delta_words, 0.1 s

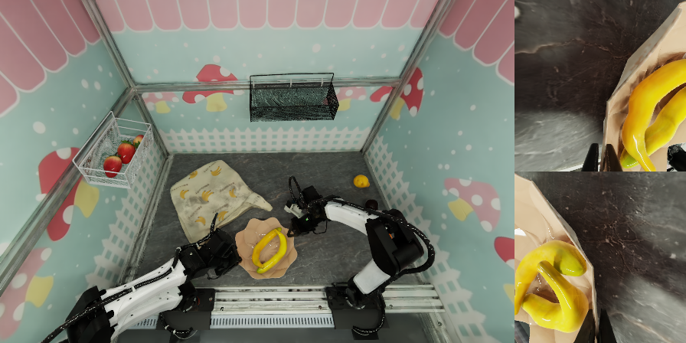R 130 845 355, -56 82 -13, 74 56 36, 4. L -80 844 252, 50 83 24, 75 -56 36, 4. Camera 903, -1 77 63, 100 1 0

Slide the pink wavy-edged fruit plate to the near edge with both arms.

R right 1 tipaway 0 close 1 L right 0 tipaway 0 close 1
